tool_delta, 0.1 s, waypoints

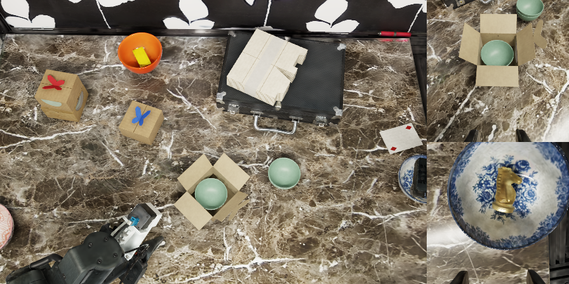R 417 834 252, 5 100 1, 97 -4 -23, 46. L -130 781 156, 53 65 55, 72 0 -69, 30. Camera 939, -2 92 40, 100 2 0

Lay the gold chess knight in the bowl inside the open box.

R514504501505503501499 L500500500499501500501
